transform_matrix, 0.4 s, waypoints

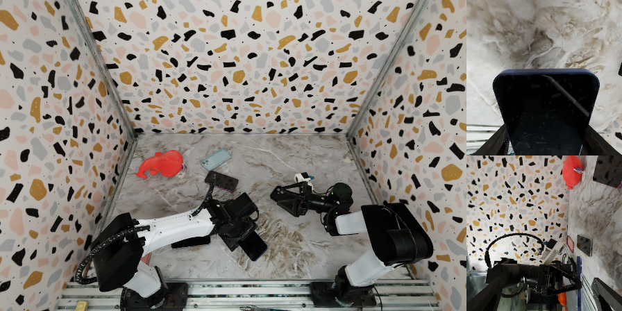R 274 -121 175, 21 98 0, -2 0 -100, 94. L 166 14 97, 12 -37 -92, 58 -73 36, 71. Camera -136 61 893, 64 -1 -77, -1 -100 1
right matrix: 0.978 -0.017 0.209 0.274 -0.209 0.001 0.978 -0.121 -0.017 -1.000 -0.003 0.175; gripper: 0.094
left matrix: 0.808 0.577 0.115 0.166 0.575 -0.731 -0.368 0.014 -0.128 0.363 -0.923 0.097; gripper: 0.071

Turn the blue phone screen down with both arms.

right matrix: 0.978 -0.018 0.209 0.274 -0.209 0.002 0.978 -0.121 -0.018 -1.000 -0.002 0.175
left matrix: 0.908 0.385 0.163 0.191 0.384 -0.613 -0.691 0.001 -0.166 0.690 -0.705 0.140; gripper: 0.061
